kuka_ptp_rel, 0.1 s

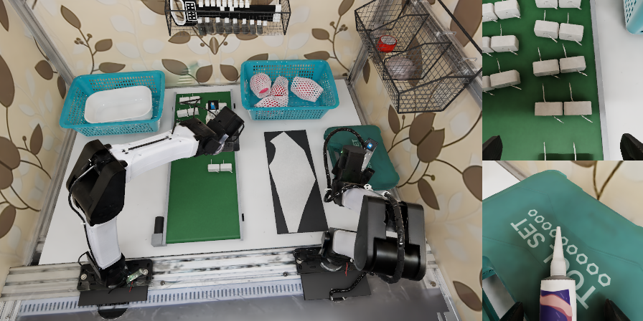R joints -14 69 15 18 24 17, 272 -443 67, 60 -57 -56, -69 -73 0, 61. L joints -50 111 86 -38 -29 -42, 367 5 125, 63 0 -78, -1 -100 -1, 94. Camera -161 -40 851, 52 -3 -85, -7 -100 0

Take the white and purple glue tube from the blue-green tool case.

R: PTP_REL {A1 -0.06, A2 0.07, A3 0.00, A4 0.04, A5 -0.04, A6 -0.04}
R: GRIP(60.3)
